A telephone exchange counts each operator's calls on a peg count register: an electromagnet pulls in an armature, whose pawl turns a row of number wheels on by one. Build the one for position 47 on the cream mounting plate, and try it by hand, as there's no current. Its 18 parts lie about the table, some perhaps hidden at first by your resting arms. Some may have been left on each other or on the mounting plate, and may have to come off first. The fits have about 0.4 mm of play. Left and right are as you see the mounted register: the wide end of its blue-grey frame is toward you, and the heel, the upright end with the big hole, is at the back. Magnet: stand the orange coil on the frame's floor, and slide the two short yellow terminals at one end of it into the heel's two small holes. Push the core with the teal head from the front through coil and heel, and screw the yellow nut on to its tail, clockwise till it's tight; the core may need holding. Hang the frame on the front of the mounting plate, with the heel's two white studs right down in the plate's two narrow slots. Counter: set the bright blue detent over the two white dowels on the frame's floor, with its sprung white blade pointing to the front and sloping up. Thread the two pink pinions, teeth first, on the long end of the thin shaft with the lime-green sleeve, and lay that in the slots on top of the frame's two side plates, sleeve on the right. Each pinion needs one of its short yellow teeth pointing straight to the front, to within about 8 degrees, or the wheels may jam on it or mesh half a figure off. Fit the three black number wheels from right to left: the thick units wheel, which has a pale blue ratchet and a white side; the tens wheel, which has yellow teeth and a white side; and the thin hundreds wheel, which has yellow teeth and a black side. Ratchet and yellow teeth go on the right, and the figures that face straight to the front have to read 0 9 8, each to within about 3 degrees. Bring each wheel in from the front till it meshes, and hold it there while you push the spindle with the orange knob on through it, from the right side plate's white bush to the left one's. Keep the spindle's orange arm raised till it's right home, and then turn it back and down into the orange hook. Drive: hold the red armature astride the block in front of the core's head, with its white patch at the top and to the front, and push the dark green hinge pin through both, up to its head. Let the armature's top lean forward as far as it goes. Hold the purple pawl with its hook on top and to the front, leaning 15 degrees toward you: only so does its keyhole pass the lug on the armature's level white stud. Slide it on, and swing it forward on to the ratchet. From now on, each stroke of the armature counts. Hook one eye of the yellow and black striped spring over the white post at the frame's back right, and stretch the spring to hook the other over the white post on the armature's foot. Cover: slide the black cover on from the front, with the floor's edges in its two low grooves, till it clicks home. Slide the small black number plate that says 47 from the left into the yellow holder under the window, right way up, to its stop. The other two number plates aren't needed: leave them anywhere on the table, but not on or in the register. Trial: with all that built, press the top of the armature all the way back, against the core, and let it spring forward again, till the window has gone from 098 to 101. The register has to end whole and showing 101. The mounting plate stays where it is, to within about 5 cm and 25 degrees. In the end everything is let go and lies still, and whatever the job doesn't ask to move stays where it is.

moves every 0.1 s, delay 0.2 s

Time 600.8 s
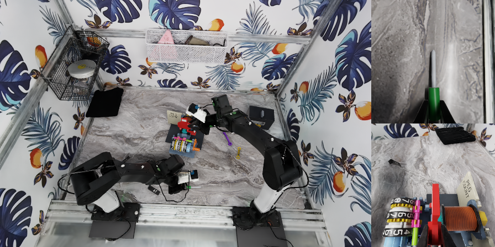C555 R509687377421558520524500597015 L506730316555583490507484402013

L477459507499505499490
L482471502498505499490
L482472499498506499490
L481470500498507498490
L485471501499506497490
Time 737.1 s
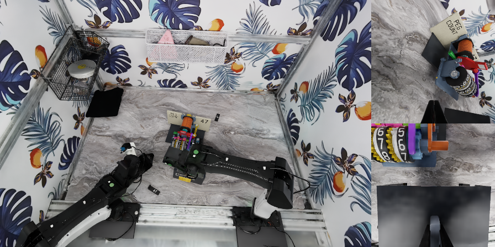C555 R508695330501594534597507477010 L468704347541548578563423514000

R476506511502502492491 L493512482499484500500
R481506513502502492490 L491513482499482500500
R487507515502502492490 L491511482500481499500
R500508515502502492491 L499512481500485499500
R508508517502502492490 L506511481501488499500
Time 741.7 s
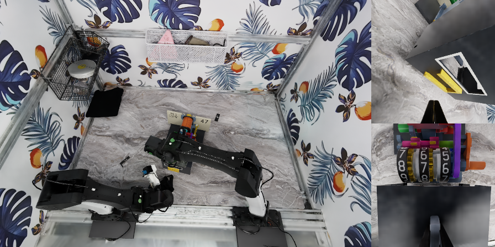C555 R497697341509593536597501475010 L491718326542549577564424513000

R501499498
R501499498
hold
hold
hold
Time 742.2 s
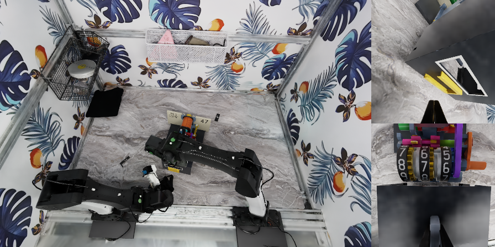C555 R497697340508593535597500477010 L491718326542549577564424513000

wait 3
R500501502 L501500503
R501501504 L502499505
R501501506 L502498507
R501500506 L503499508
R501501506 L503500507
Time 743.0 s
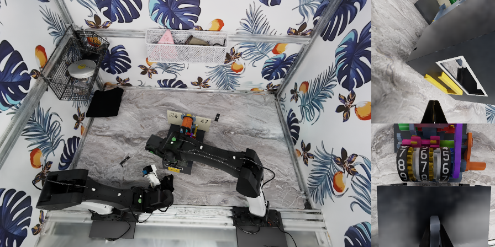C555 R498697341508593535597501477010 L491717327542548577563424513000

R500501506 L504500506
R500501506 L504501506
R500501506 L505501507
R499501504 L504501507
R499501502 L504501507
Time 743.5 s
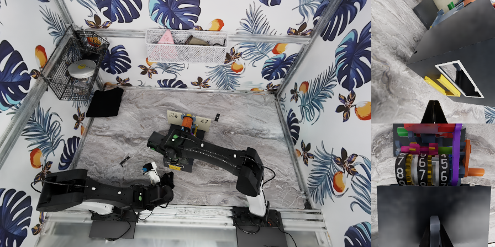C555 R499697344507593535597501476010 L491717330541547578563424514000

L504502504
L504502502
L504502501
L503502501
L503502501
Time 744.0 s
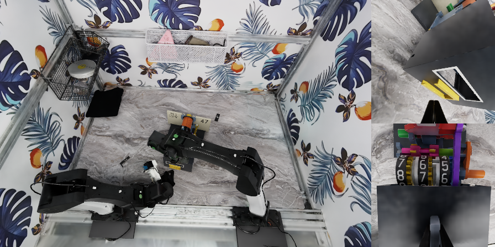C555 R499697344507594535597501477010 L492716332541548578563424513000

L502502501
L502502500
L501502500
hold
hold
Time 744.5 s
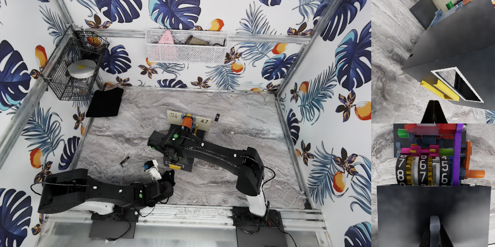C555 R499697344507594535597501477010 L492717332542548577564424513000

hold
hold
hold
hold
hold
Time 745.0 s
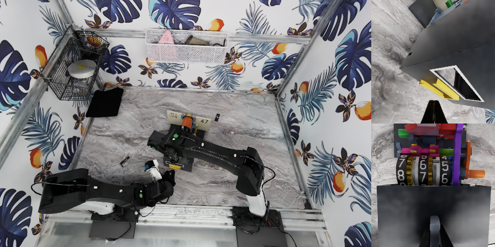C555 R498697344507593535597501477010 L493717332543548576564424513000

hold
L500501501
L501501503
L502500504
L503499505
L504498505
L504498505
L505498504
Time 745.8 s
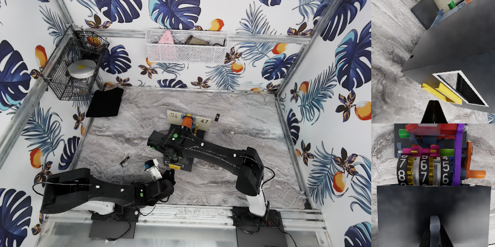C555 R498697344507594535597501477010 L492718333541549577565425514000

L505498504
L505498505501502500500
L505497505
R501500503 L506497506
R501500505 L506497507
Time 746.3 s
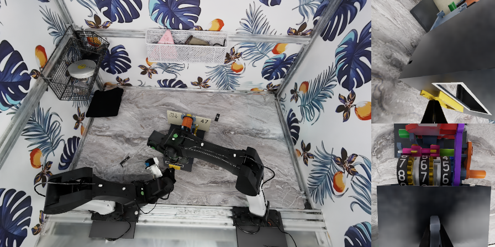C555 R498697344507593535597501477010 L492718335541549577565425513000

R501500507 L506496509
R501500508 L506496510
R501500508 L506496510
R502500508 L507496510
R501500508 L506496510
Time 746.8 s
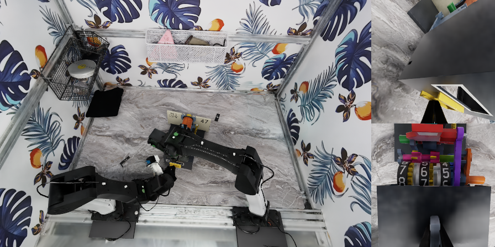C555 R499697347508593536597501477010 L493718338541549577565425513000

R501500507 L506496510
R501500507 L506496510
R501500507 L506496510
R501500507 L506496510
R501500507 L505496510
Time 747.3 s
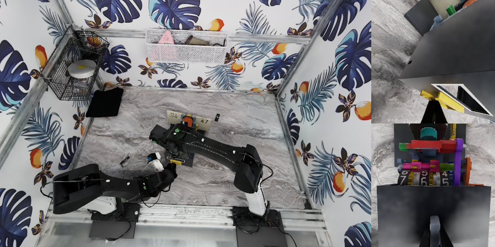C555 R500697350508593536597501476010 L494719342541550576565426513000

R501500505 L504496508
R500500502 L504496505
L504496503
L503496503
L503496503
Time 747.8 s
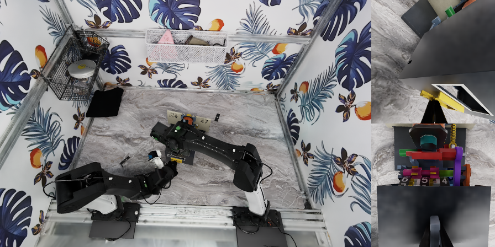C555 R500697352508593536597501476010 L494719344542550576565425513000

L503496502
L503496502
L503496502
L502497502
L501497501
hold
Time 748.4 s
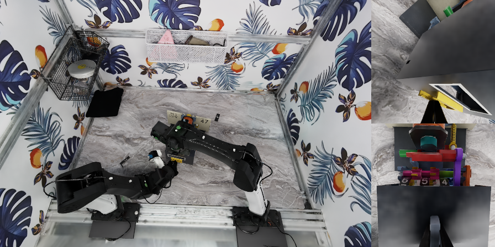C555 R500697353508593536597501477010 L495718344542549576565425512000

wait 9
R501500503 L500501503
R501500506 L502500506
R501500508 L503500508
R502500510 L504500511
R502500512 L505500514
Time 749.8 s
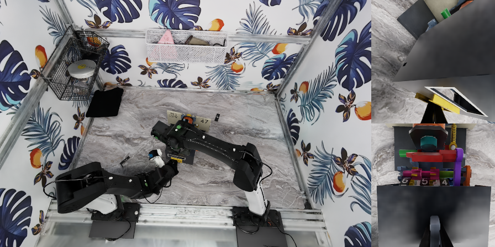C555 R500697353508594534597500477010 L495717345542548577565425512000

R502500513 L505500515
R502500513 L505500516
R502500513 L505500516
R502500512 L504500514
R502500511 L504500514
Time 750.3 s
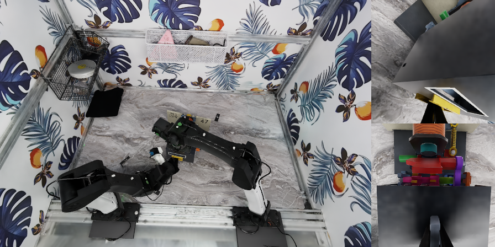C555 R501697356508594534597500477010 L496717348542549576565425512000

R502500510 L503500513
R502500509 L503501512
R502500507 L503500510
R501500505 L502500508
R501500504 L502500507
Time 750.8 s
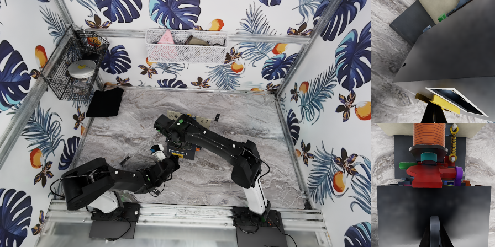C555 R502697359508593535597500477010 L497717351543549576565425512000

R501500504 L502500506
R501500503 L502500506
R500500503 L502500506
R500500502 L501500505
L501500504
